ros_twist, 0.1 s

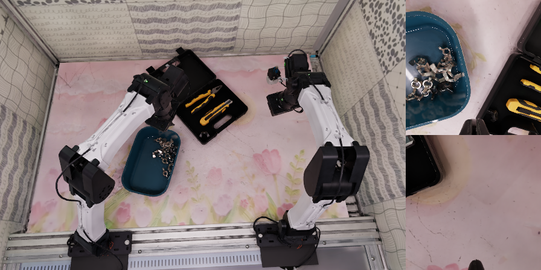R 403 -300 138, 24 7 -97, 25 -97 -1, 0. L 364 78 163, 19 6 -98, 86 -49 14, 6. Camera -8 -29 924, 38 -2 -92, -5 -100 0

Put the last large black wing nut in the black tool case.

right_twist: {linear: {x: 0.000, y: 0.000, z: 0.000}, angular: {x: 0.00, y: 0.00, z: 0.00}}
right_gripper: {position: 0.000}
left_twist: {linear: {x: 0.031, y: -0.102, z: -0.025}, angular: {x: 0.23, y: -0.19, z: -0.65}}
left_gripper: {position: 0.002}
